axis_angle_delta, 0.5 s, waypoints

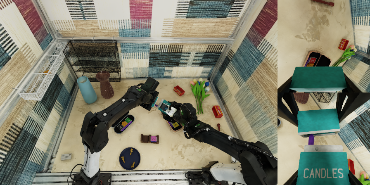R 351 -114 163, 79 45 -42, 61 -56 56, 70. L 391 -28 186, 47 -32 -82, 68 -46 57, 69. Camera -108 54 875, 63 0 -77, -1 -100 -1

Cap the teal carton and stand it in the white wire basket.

right position: -0.1 0.1 -0.1; rotation: -0.02 0.69 0.72 0.6; gripper: 6.4
left position: -0.1 -0.3 0.1; rotation: -0.70 0.12 -0.70 0.7; gripper: 6.3
